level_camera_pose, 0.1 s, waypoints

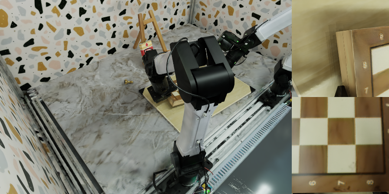R 311 611 727, -52 82 -25, -42 0 91, 80. L 80 591 607, 23 89 38, 88 -36 31, 0. Camera 637, 0 70 72, 100 0 0
R578653432448582475458500591080 L520648402523589538588464531000

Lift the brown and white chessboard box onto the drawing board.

R579651431440573467449497586080 L525653405526588539587461530000
